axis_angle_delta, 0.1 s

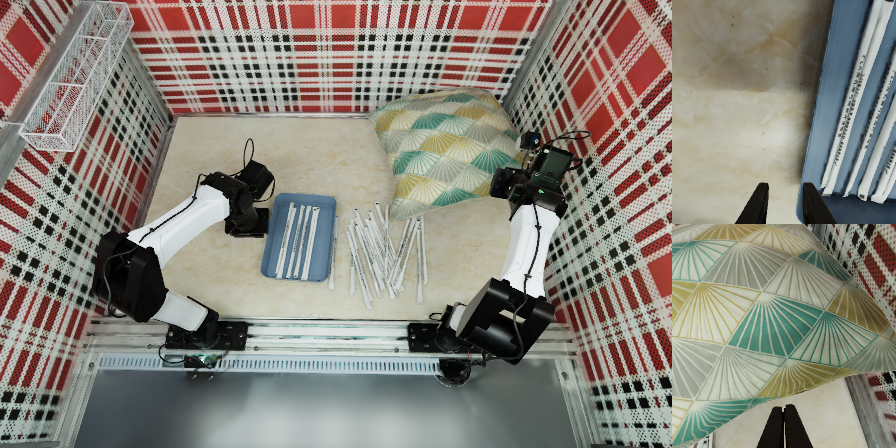R 335 -427 228, 75 -9 -66, -16 -99 -4, 0. L 244 193 104, 13 2 -99, 2 -100 -2, 21. Camera -186 -32 944, 48 1 -88, 1 -100 -1

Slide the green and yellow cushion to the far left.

right position: 2.2 -2.9 0.1; rotation: 0.11 0.82 0.56 3.8
left position: -0.2 4.1 1.1; rotation: -0.03 -0.99 -0.10 5.5; gripper: 6.1
